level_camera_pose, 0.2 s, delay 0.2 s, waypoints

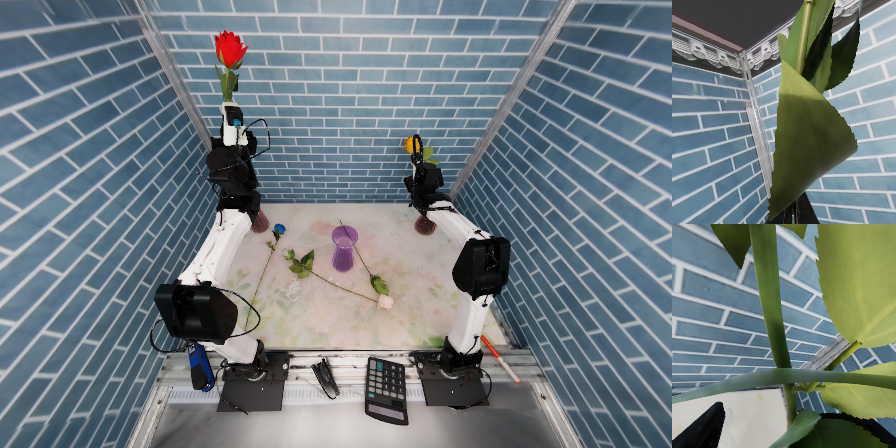R 371 500 678, 43 22 88, 80 -53 -26, 83. L -285 227 544, -34 -50 80, 83 24 50, 4. Camera 803, 1 77 64, 100 -1 0
R593625419543522588580447474083 L429557386466450580583524550004

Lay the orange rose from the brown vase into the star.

R593624420543520588581448473084 L429557386466451580583523550001
